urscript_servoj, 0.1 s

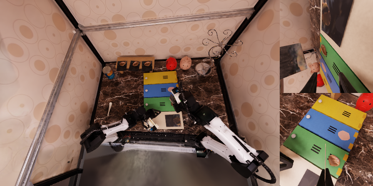R joints 44 63 61 -47 5 6, 246 -122 224, 55 35 -76, 53 -85 -1, 2. L joints -53 76 24 23 16 102, 184 -9 110, 30 -84 -46, -11 45 -89, 37. Camera 0 0 962, 37 15 -92, 5 -99 -14
servoj([0.7724, 1.0965, 1.0576, -0.8155, 0.0924, 0.0967]) # right
rq_move(250) # right
servoj([-0.9233, 1.3266, 0.4223, 0.4069, 0.2814, 1.7742]) # left
rq_move(156) # left

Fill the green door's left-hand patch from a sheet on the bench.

servoj([0.7845, 1.1082, 1.0881, -0.8529, 0.1541, 0.1676]) # right
rq_move(255) # right
servoj([-0.8083, 1.4659, 0.4314, 0.6925, 0.0386, 1.6782]) # left
rq_move(137) # left
